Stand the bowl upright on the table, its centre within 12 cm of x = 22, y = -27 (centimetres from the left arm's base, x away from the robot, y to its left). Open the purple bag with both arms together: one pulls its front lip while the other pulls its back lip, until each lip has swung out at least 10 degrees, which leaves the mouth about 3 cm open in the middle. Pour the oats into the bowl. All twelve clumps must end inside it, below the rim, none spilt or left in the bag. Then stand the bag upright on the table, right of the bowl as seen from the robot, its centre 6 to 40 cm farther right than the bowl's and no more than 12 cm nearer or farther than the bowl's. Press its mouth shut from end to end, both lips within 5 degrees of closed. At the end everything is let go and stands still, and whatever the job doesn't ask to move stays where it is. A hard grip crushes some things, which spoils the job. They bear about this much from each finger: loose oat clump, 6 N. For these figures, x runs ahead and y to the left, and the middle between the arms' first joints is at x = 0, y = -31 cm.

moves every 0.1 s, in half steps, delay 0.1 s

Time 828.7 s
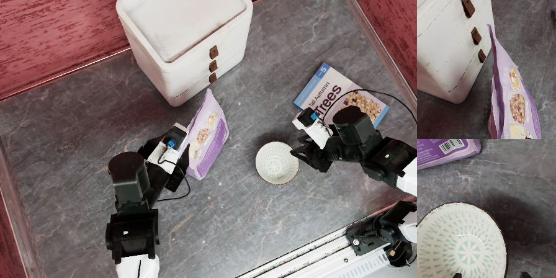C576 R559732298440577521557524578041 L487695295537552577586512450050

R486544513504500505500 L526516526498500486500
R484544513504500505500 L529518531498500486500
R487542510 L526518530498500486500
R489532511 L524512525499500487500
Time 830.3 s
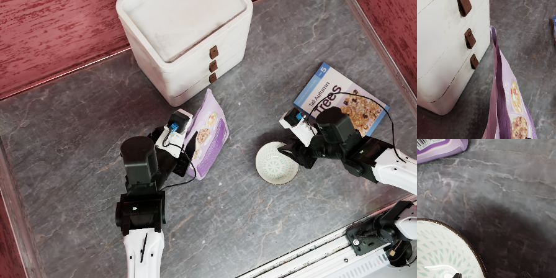C576 R554744303438576522556523580041 L491702303542550576587502451050

R506514493 L507516497
R504508498 L504510498
hold
hold
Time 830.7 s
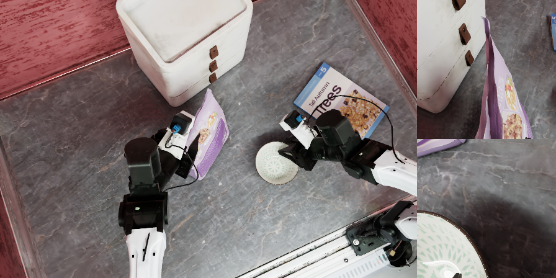C576 R555746301439576521557524579041 L493704303543551575587500450050

hold
hold
hold
hold
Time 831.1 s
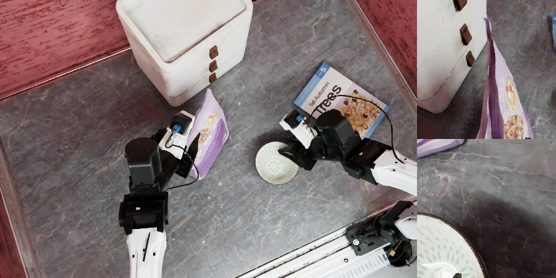C576 R555746302439576522557523579041 L493704303542551575587501451050

R500500500500500500460 L500500500500500500460
R499500498500500500460 L500500500500502500460
R502500499500500500483 L500500500500502500469
R504502498499500498492 L499500498500500500488
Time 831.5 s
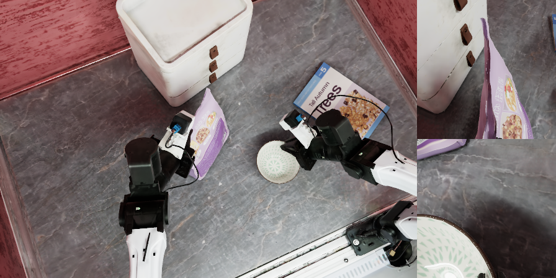C576 R555745302438576522557524579009 L493704303542551575587501451012

R504504498501500497492 L500500500499500498489
R504504498501500497492 L499500498499500498490
R504502498 L499500498500502500490
R494480492 L502478499500506500490
R486456487 L503454501500512500490
R463454470499496498492 L511454506499524498490
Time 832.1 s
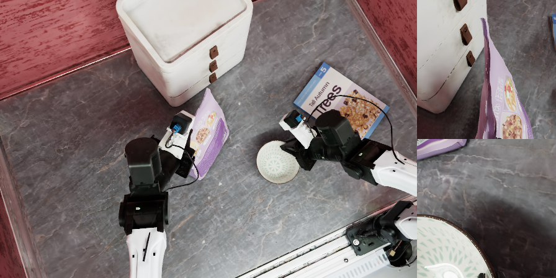C576 R554745301439576522557523579009 L493704303542551575587501450012

R441454460498494501492 L520454511501532497490
R424454454501494506493 L523456514506538498490
R440456476502498510493 L521458508509532496490
R436462482500500511493 L525460507509534496490
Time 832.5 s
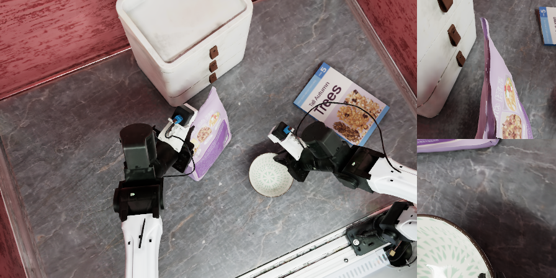C576 R548743292442579517553521582008 L494703305550555567581499441012

R428468479500500511493 L527460506510536493490
R412468468502498510493 L529460512510540493490
R424464474502498514493 L523460508510534493490
R420460482503500516493 L524460505510534493490
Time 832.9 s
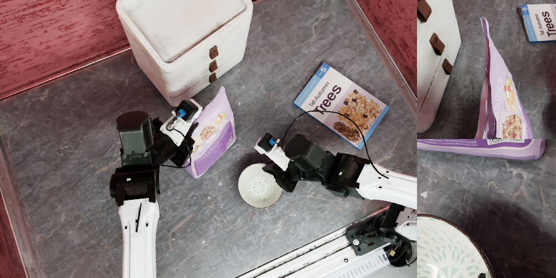C576 R541744285443581515550520584008 L496703307559555559572499431012

R413458480503500518493 L526460504510538493490
R398458474503498518493 L527460508509542492490
R412456477503496518493 L523462503509534492490
R416458477502498519493 L523462499509534492490
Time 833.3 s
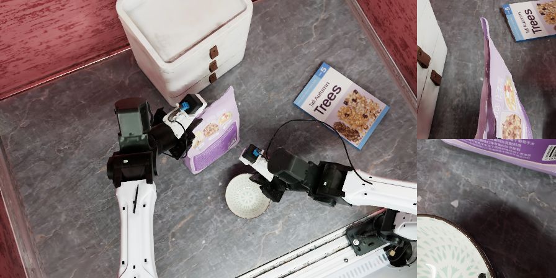C576 R532744279443581513547520586008 L499703310566555550561499421012

R413458474502498519493 L524462496507536491490
R401458466502498519493 L527462502506540489490
R412458472502496519493 L524462496506534489490
R421466479501498517493 L524470490506532489490
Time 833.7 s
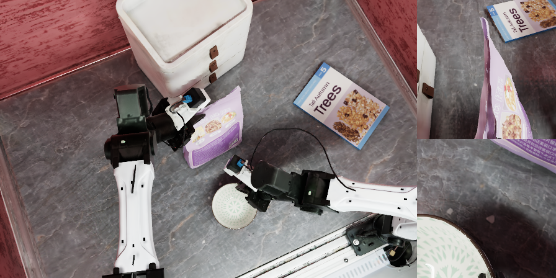C576 R523744273443581511544519588008 L501703313573555541549500413012

R429470487501500517493 L522474484503528488490
R429474487501502517493 L522480486502528488490
R436476484501500517493 L520482487501524487490
R446480486500500515493 L520484485499522487490
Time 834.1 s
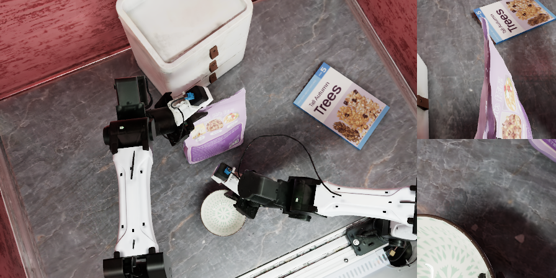C576 R516744269441580510542520589008 L502704314577555534539502408012

R456480493499500513493 L517486484499518487490
R460486498500502511493 L513490484498514490490
R464492498500502511493 L510494483498512490490
R469496498500502511493 L509500485499510492490
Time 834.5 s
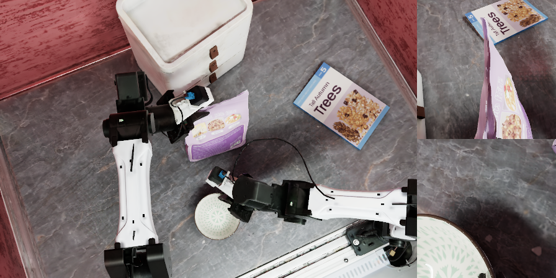C576 R512744267439579510541521589008 L503704314580553529533502406012

R472500497499500509493 L507504486496508491490
R476504499501500506493 L505508487495506493490
R480504500 L506508489495506493490
R485504500 L506508489495506493490
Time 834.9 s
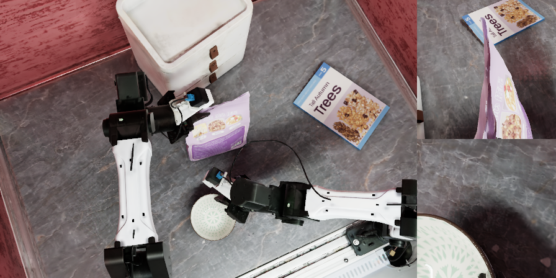C576 R510745267437577510541522588008 L503704313581552528531503405012

R489504500 L504508489493504494490
R489504500 L502508490493504494490
R491504499 L502506488493504494490
R489504500 L502506488493502494490
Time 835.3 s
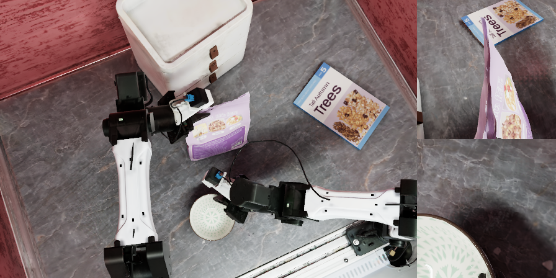C576 R509745267436577510541523588008 L504704313581551528530503405012

R492504501 L502506490494502496490
R496504502 L504506489492502497490
L503506492492502497490
R503504501 L501506493492500497490
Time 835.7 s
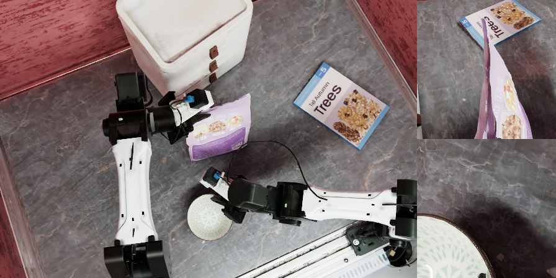C576 R508745267436576510540523588008 L504704313582550527529503404012

R503504501 L501504493493500499490
R503504501 L501504493
R503504501
R503504501
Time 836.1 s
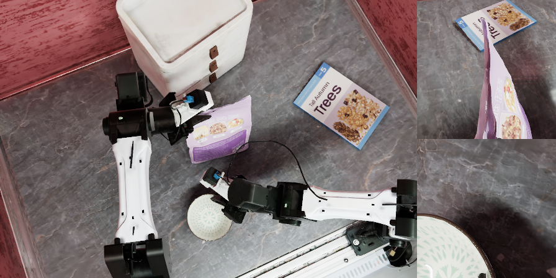C576 R508745267436576510540523588008 L504705312583550525528501404012

R503504501
R503504501
R503504501
R503504501501502497515 L497502499498498501514
R503504501499502498515 L498502501498498501512
R503502501499502498512 L498502501498498501509
R501492497 L499498507505500502500
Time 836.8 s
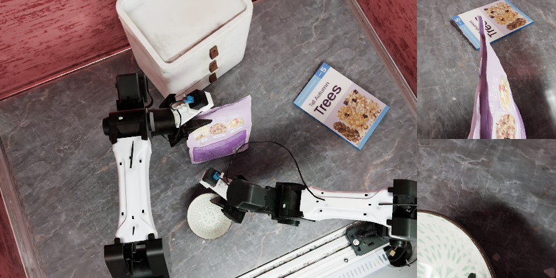C576 R508746267437577511541521589022 L504705311583550524529498404023

R498488496 L498498510507500501500
R498488496 L498498510507500501500
R500468496 L498492510508500503500
R502450495 L499488507508500503500
R504420494 L499480507508500503500
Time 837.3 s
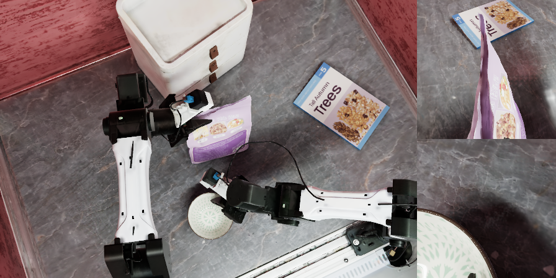C576 R509747267438578511541521589022 L504705311583551524529497404023

R502392495499500507500 L499472507511500504500
R498396496499500509500 L499468507511500504500
R511404511500494511500 L501462506511500504500
R524416527501490508500 L502460504511500504500
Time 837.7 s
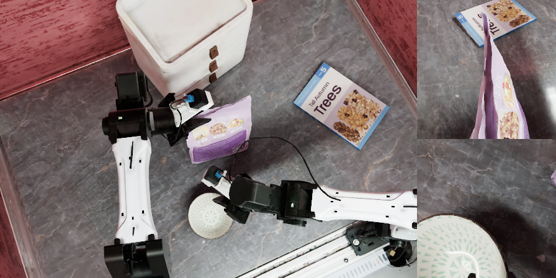C576 R510735267438578511541521589022 L504705312582552525530499405023

R531424532501486506500 L502460504511500504500
R533420547504482509500 L503462503511500504500
R533416547506478513500 L503458501511500504500
R533416547506474515500 L504456500511500504500
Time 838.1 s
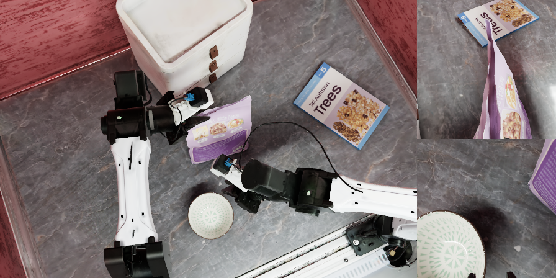C576 R516727273437577509538520590022 L503703312580554526530501405023

R535414546506472515500 L506452499511500506500
R532412545506470515500 L508452499514500507500
R534414544506468515500 L510452498514502507500
R537416541507466517500 L509454496515502509500
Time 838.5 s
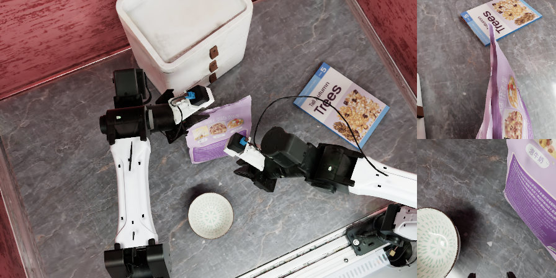C576 R522717283435575506530519594022 L503701312579555527531502405023

R540416537507466517500 L508450494517502510500
R539416535507466517500 L510454493519500509500
R537414536507466517500 L509452492520500511500
R537414536507464517500 L511452489522500510500
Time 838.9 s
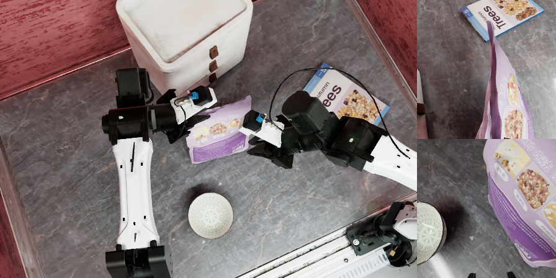C576 R529708293431573501519517597022 L503701312576558527531503405023

R536422534506464515500 L510450493523500512500
R524434540506462513500 L508456494522500510500
R512446543504462509500 L509456496522500510500
R504450546502462510500 L508458494522502510500
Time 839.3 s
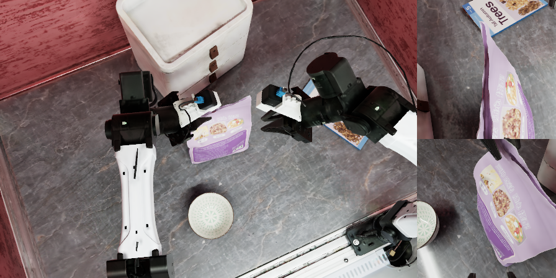C576 R534695304427569497507512599022 L504700311573561530532509406023

R483458542502464510500 L510456493520502511500
R464464537501466513500 L512456493520502511500
R450472535500466511500 L511456491522502510500
R440486523499472507500 L513456490522502510500
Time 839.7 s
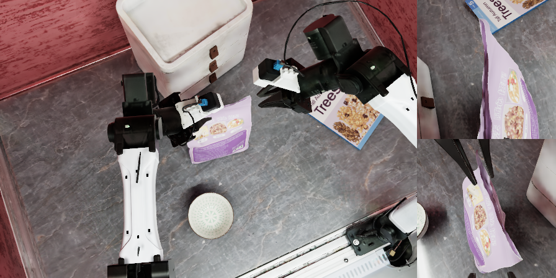C576 R530689315427567490493507599022 L504700311570564533532513406023

R439496511498478505500 L513456490522502510500
R445504499496482502500 L512456493521502508500
R449502493496484502500 L512456493520502507500
R462500492496488502500 L511456495518502506500
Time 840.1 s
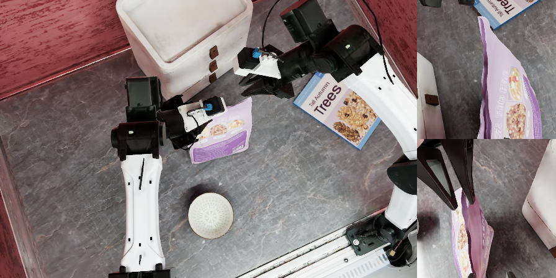C576 R521689320428567484484505599022 L504700310566566535532518407023

R474506489496492500500 L511456495517504504500
R481508486497496497500 L511456495517504504500
R479508487 L512456493516504502500
R478510490499498498500 L512458493514504503500
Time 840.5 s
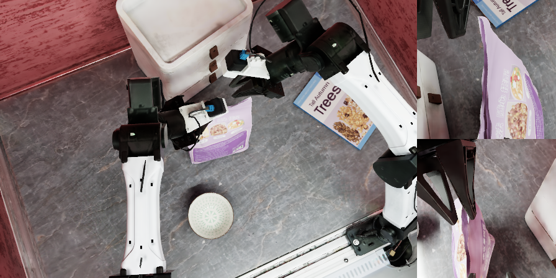C576 R517690319429568482480505598022 L504699310565567537531521407023

R478510494 L509470496512502502500
R479510496497500499500 L503488501507500501500
R478510499497502499500 L498504505
R480506500 L495510504
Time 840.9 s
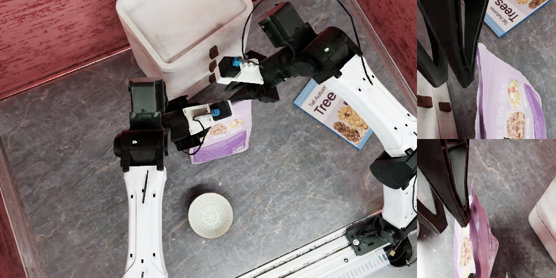C576 R515692317431570482479505598022 L506693309565564540530527408023

R485502500 L495506504
R488498503 L495504504
R491498504 L496504502
R491498504 L496504502
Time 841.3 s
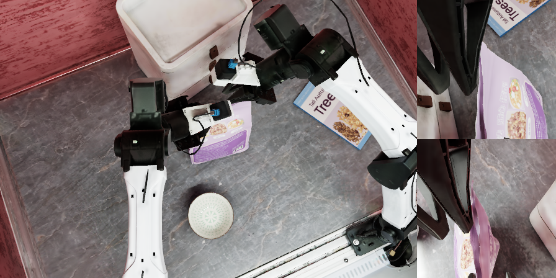C576 R514693317432571482480505598022 L506694309565564540530527408023

R491498504 L496504502
R491498504
R492496501
R494494501
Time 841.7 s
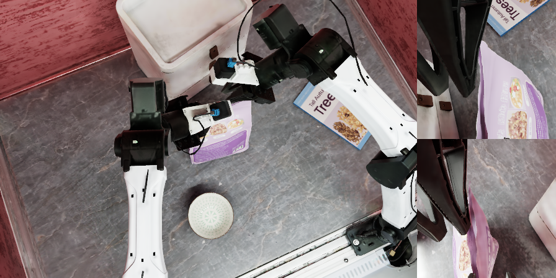C576 R513693317432571482481506598022 L506694309565565540530527409023

R497492497
R497494497
hold
hold
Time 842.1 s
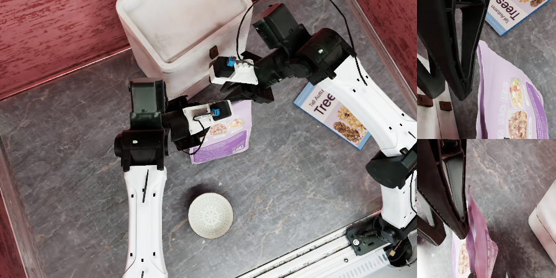C576 R512692317431570482480506598022 L506694309565565540530527409023

hold
hold
R498504496 L504504500499502503500
R495508493499498498500 L506506499499504503500
R492514492 L504510500
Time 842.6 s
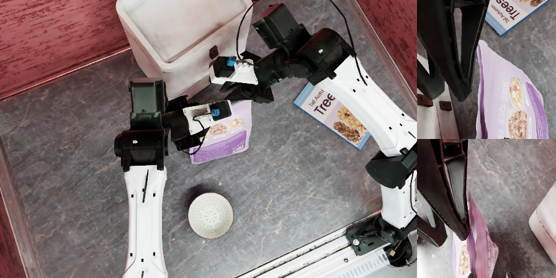C576 R512692317430569482480506598022 L506694309565565540530527408023

R493518488 L503514503
R493524490 L503520503
R497526493 L502526504
R500520496 L501532502
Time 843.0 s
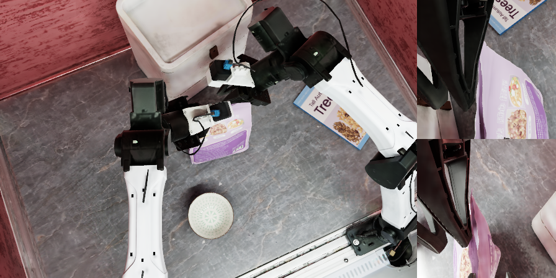C576 R511695316431570480479507598022 L506695309565565540529527408023

R501510497 L499530503
R503510497 L497524503
R507506497 L494518502
R512502497 L494510502
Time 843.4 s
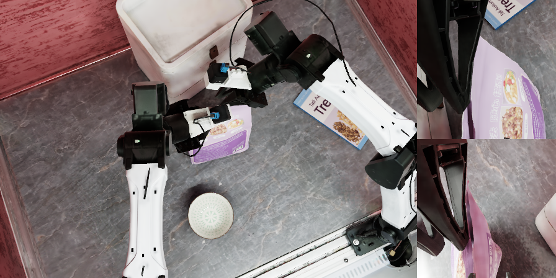C576 R510699317431570479479508597022 L506700308565566538529525408023

R517506499 L494506502
R518506497 L497502499
R523510497 L497502497
R527514497 L497502497
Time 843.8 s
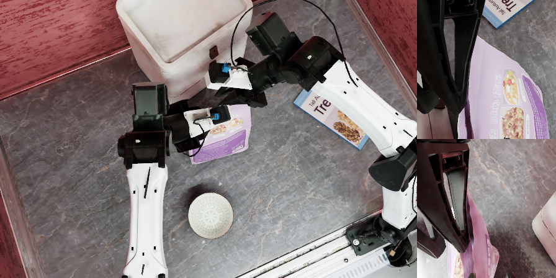C576 R510699317430568480479506598022 L506701309565566539528527408023

R526512495 L497502497
R524504494 L497500497
R524502494502500495500 L497498497
R524502494502500495500 L497496499
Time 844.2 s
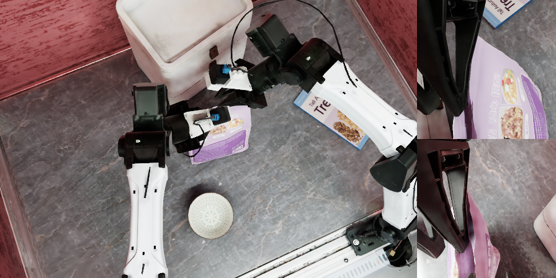C576 R510700317429568480478507597022 L506701309565566538527526408022

R524502494501500493500 L497496499
R522502495501500493500 L496496500
R519504498501500493500 L496496500
R514504498 L496496500
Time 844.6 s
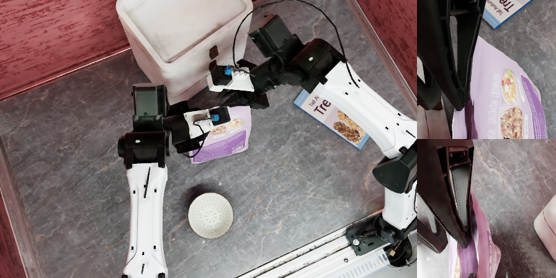C576 R511700317429568480477505597022 L506702309565566538527526407022

R510504498 L496496502
R506506499 L498496501
R504506498
R502506499
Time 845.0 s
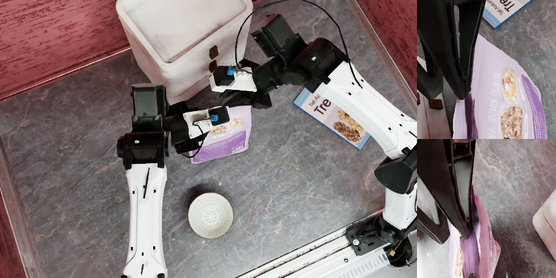C576 R512699317430569481478505597022 L506701308565566538527526408022

R502506499
R502506499
R500506500
R500506500
R500506500
R500504500
R500504500
R500504500
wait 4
R500504500497502499495 L500498500502500499495
R500504500498502501495 L500498500502500499495
R500502500500502500492 L502498499501502497492
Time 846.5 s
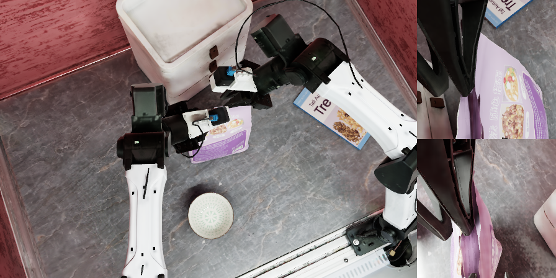C576 R513700316431569480478505597019 L505701309565566539528527408019

R498502501500500500492 L501502497499502498492
R498502501500500500494 L503504497497502499494
R497500503501500502495 L502504495497502497495
R497500503501500502495 L504506494495502498495
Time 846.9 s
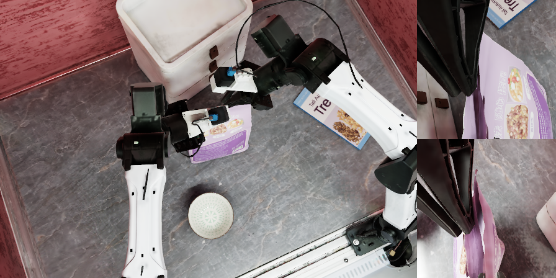C576 R513700316431569479478507597007 L505700310564565540528529409008

R496500506503502501495 L503506492495502498495
R496500506 L506506493495500498500
R496500506 L503506492492500497500
R496500506 L503508492492500497500
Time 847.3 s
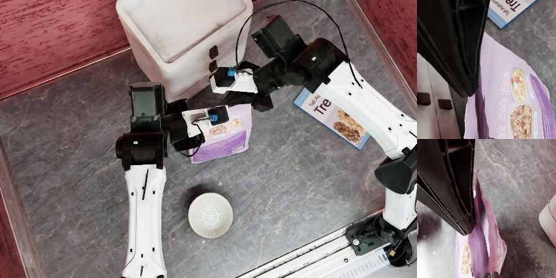C576 R513700315431569479478508597002 L505700310564565541527531409003

R496500506503500501506 L505508491492500497500
R496500506501504502500 L505506491496504495506
R497500508500510500500 L504506489498510494500
R498500510496518500500 L504506485503518492500
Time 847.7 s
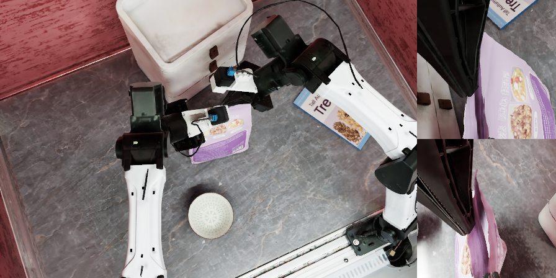C576 R513700315431569479479508597002 L505700310565564541527531409003

R497500512493524499500 L504506485508526492500
R497500514489530500500 L506506484511530491500
R498500516488534498500 L505508487516534491500
R499500513487536499500 L504508485516536491500
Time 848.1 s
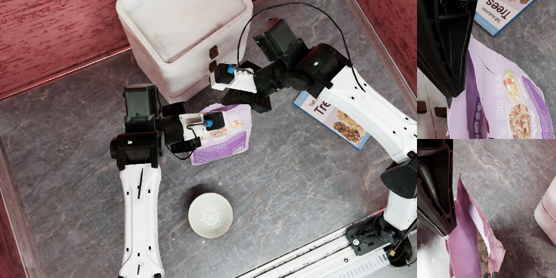C576 R513700316429569485489510599002 L505699307571561537520533408003

R499500513484536498500 L504508485518538490500
R497498514487536499500 L504508485516536491500
R497498514487532499500 L504508485516534491500
R498496512491524499500 L506508489513526494500
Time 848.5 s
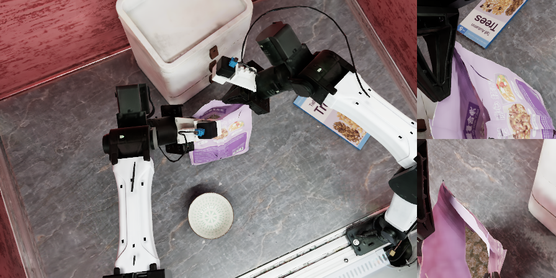C576 R513700318428569492505517598002 L504699306578555530507539408003

R498496510496516500500 L506510493507518497500
R497496508500508500500 L507510495506512498500
R498496505 L504510498502508499500
R498496505 L504510498
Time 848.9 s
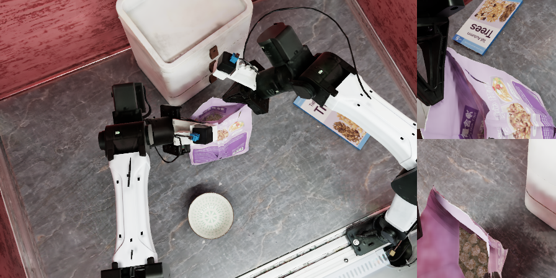C576 R513701318428569494512521597002 L504699305581553526502542409003

R498496505 L504510500
R498496505 L503510501
R497496503 L503510501
R499496503 L503510501
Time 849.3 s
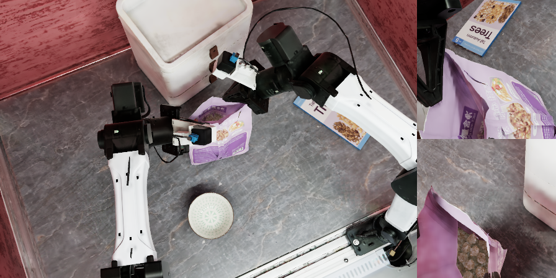C576 R513701319428569496514520597002 L504699305581552526501543410003

R498496501 L504510500
R498496501 L504510500
R497496499 L504510498
R497496499 L504510498
R497496499 L504510498
R497496499 L504510498
R497496499 L502510499
R497496499500500500532 L502510499497500499532
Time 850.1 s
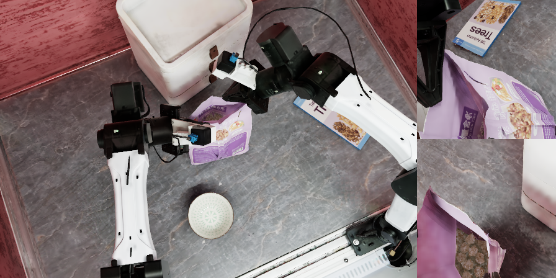C576 R513701319428569496514519597002 L504699305582552525500544410003

R497496499500500500532 L502510499497500499532
R497494497497498503519 L499502503500498500519
R496492491495496504500 L491482510510496502500
R493492490496496506500 L488474512514496503500
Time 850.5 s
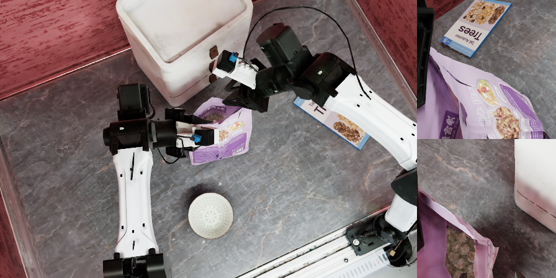C576 R514701320430571500517517597033 L506703303582553520499537407034

R493492490495496504500 L488474512512496503500
R494478492495494509500 L490462507510496502500
R496466495498494510500 L494452502507496501500
R497442499499494513500 L495430498505492502500
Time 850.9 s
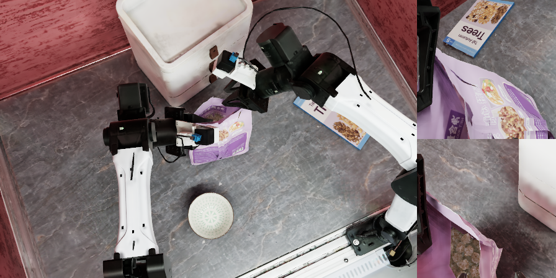C576 R513701320428570498515519597033 L506702304582552522499539408034

R501424502498494516500 L496418491501490502500
R531436506498494520500 L479424476494484501500
R563456514496494521500 L462434466489478500500
R579478516497494519500 L454454463487476499500
